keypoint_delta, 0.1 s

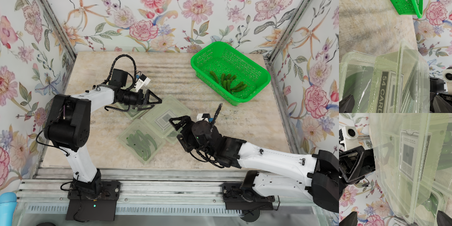R 32 720 353, -64 48 60, 34 88 -34, 90. L -55 754 491, 91 41 1, 39 -87 -29, 90. Camera 885, 1 86 51, 100 -1 0

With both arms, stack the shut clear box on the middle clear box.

R521481481504507507512510497 L471462499501490494504496509
